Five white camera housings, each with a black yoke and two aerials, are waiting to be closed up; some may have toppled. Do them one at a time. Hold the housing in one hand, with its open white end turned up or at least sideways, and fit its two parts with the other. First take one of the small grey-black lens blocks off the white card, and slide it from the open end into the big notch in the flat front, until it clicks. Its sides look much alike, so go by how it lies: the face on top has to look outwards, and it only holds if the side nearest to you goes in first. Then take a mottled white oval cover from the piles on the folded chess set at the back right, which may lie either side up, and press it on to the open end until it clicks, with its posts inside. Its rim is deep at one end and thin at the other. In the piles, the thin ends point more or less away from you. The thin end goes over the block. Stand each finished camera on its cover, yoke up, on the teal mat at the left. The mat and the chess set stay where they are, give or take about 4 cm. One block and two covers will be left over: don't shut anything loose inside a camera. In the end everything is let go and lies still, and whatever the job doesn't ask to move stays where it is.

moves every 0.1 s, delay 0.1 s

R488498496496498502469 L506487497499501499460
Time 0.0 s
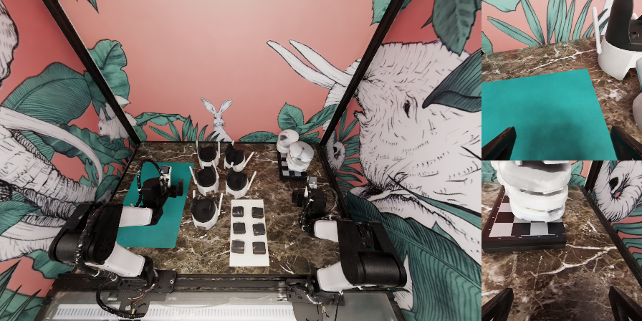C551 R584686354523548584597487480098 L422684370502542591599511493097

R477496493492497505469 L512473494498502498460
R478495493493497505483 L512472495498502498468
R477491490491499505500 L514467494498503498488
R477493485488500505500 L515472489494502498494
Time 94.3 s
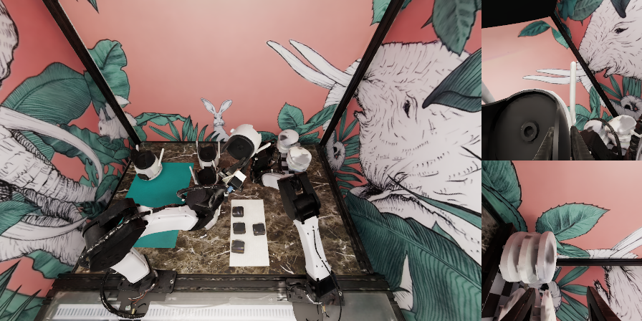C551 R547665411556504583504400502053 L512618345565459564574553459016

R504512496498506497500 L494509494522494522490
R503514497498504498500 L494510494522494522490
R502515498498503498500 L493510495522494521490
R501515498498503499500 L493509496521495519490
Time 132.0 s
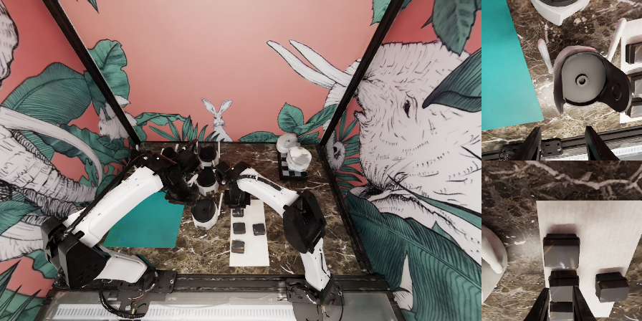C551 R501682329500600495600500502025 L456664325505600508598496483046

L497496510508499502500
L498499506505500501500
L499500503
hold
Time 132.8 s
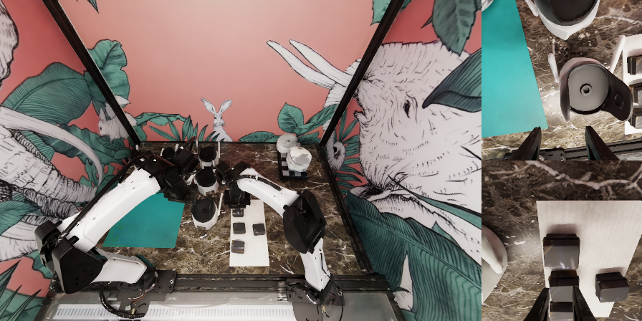C551 R501682329500600495600500502025 L454663328504599516599499484046

R499520503501500500540 L501518494503499500500
R500528502501500500523 L502528497
R502533500 L503529504502498499500
R501529501 L505524511503498498500
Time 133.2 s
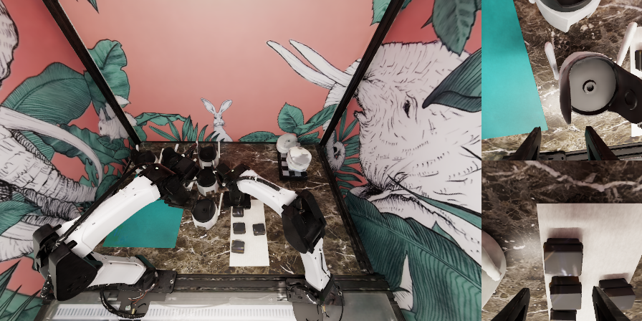C551 R501686329499600496600501502065 L454669325503599516599500483046

R500522502 L505521512503499498500
R500517503 L504519511
R501514501 L503518509
R502513500 L502517508
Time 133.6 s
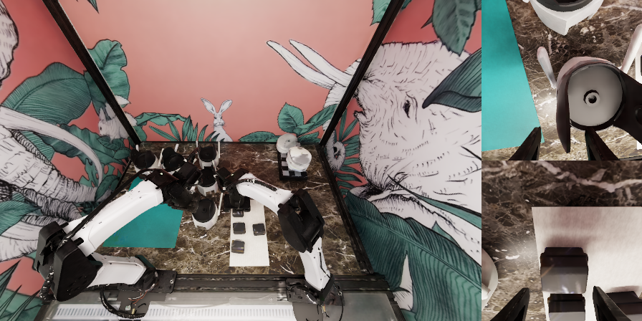C551 R501691330499600497600501502065 L455675326504598519599499483046

R503513499 L502515507
R504511498 L501515506
R504510498 L500514506
R504509498 L499515505
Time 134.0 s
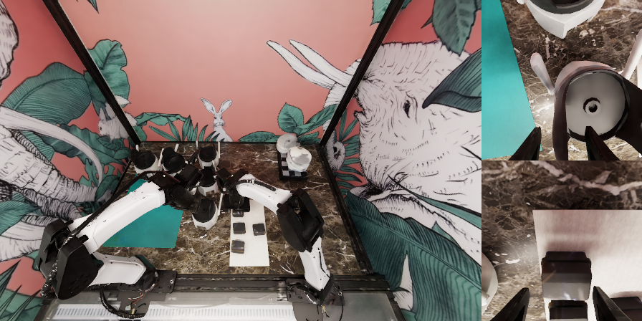C551 R500692330498600497600502502065 L456678328505598520599498483046

R504508498 L499514505
R504508498 L498511504
R504508498 L498509503
R504507498 L498507502
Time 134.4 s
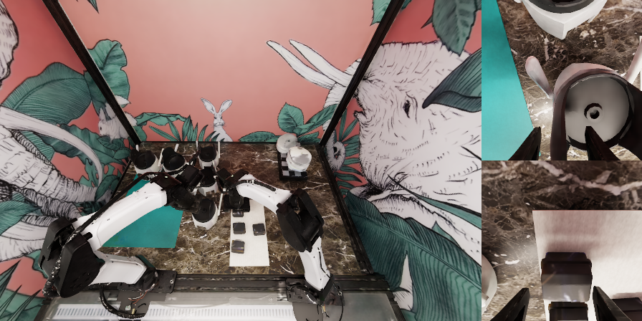C551 R500693330498600497600502502065 L456680328505598520599498483046

R503505499 L498507502
R502502500 L498507502
L498507502
L498506501
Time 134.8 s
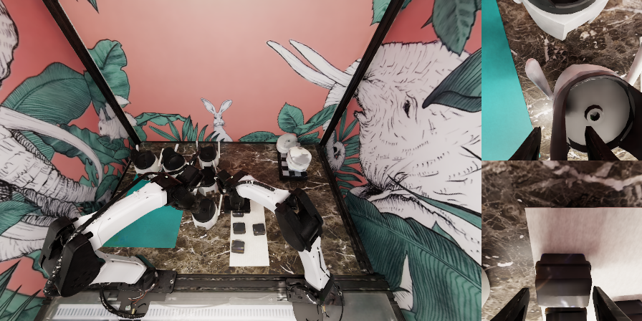C551 R501695330499600496600501502065 L456681329505598520599498484046

L498503500
hold
hold
hold
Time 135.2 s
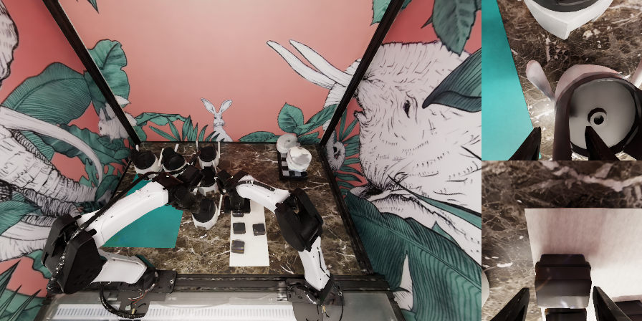C551 R501695330500600496600500502065 L456682329504598519599499484046

hold
R500499500500500500460 L500500499499500500460
R500499500500500500460 L500500499499500500460
R500499500500500500460 L500500500500500500475
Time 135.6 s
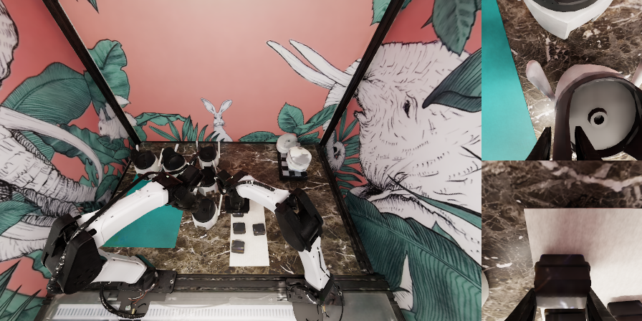C551 R501695330500600497600500502044 L456682329504598519599499484021

R499499500500500500460 L500500500500500500484
R499499500500500500460 L500500500500500500484
R500499500500500500460 L500500500500500500484
hold
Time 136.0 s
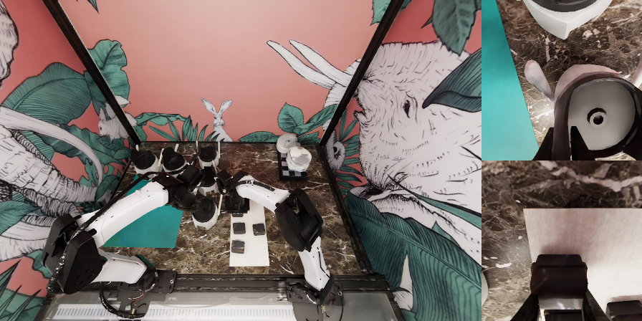C551 R501695330500600496600500502041 L456682329504598519599499483017

hold
R499489500 L500484500
R500478500 L500469500
R504465502500500501490 L504447500501498497490
R508456504500501503490 L509431501503497494490
R522454504501501506490 L519437498506493487490
R534452504501502509490 L526450492506490481490
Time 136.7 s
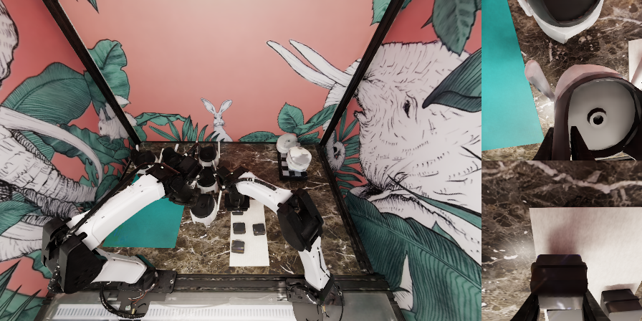C551 R502689330501600496600500501041 L456668330505598520599498485017

R540452503503502511490 L530466489505489477490
R539457500503501511490 L536469492506489474490
R527470496501499509490 L532474498506490477490
R525475494501498510490 L536477502507490476490
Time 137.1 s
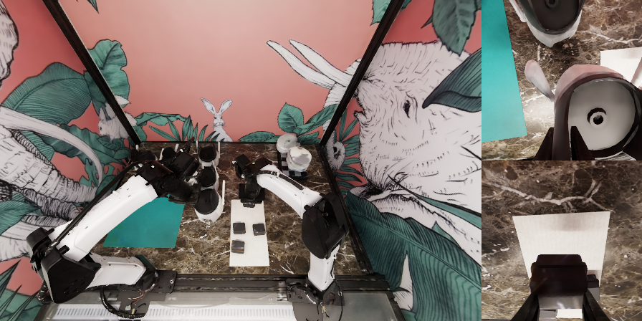C551 R515677334493600500600507496041 L462661328517596524599485494017

R527476494502498511490 L539479505507489475490
R524477494503499510490 L536480505507491477490
R525471497506500512490 L539477508508491474490
R526471496507499513490 L542474511510490472490
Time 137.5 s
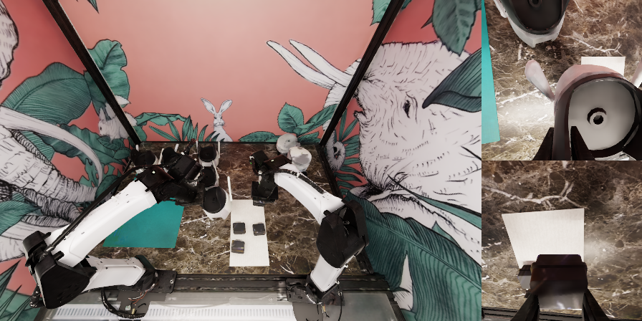C551 R526672333487599500599513493041 L469660327527592527596471502017

R520477495506498511490 L539474510509491474490
R524475498508499512490 L543472513510491473490
R525475498510499513490 L546471516510490471490
R520479496509499513490 L541471515510491473490
